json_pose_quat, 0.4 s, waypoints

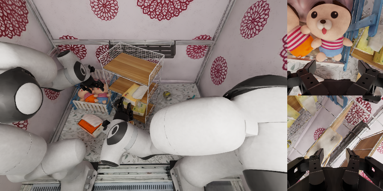R 296 40 307, 98 -9 -17, 19 62 76, 47. L 473 264 208, 11 -22 -97, 0 -98 22, 85. Camera -140 -48 878, 65 -2 -76, -2 -100 1
{"right": {"position": [0.296, 0.040, 0.307], "rotation": [0.596, 0.358, 0.674, 0.249], "gripper": 0.047}, "left": {"position": [0.473, 0.264, 0.208], "rotation": [0.112, 0.992, 0.003, 0.053], "gripper": 0.085}}

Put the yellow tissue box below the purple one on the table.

{"right": {"position": [0.300, 0.027, 0.281], "rotation": [0.517, 0.538, 0.487, 0.454], "gripper": 0.085}, "left": {"position": [0.474, 0.264, 0.208], "rotation": [0.113, 0.992, 0.004, 0.049]}}
